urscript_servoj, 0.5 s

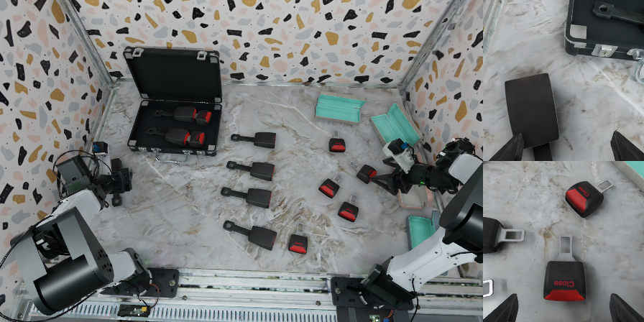R joints -33 103 60 -41 -47 -80, 337 -373 67, 46 58 -67, 78 -62 -1, 76. L joints 34 75 27 -1 22 19, 293 425 55, 71 3 -70, 10 -99 6, 73. Camera -94 32 823, 51 2 -86, 5 -100 0
servoj([-0.5692, 1.8012, 1.0535, -0.7180, -0.8250, -1.4046]) # right
rq_move(44) # right
servoj([0.5886, 1.3154, 0.4635, -0.0107, 0.3870, 0.3306]) # left
rq_move(50) # left

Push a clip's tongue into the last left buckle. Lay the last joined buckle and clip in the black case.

rq_move(42) # right
servoj([0.5908, 1.2356, 0.4029, 0.0838, 0.2261, 0.1975]) # left
rq_move(43) # left
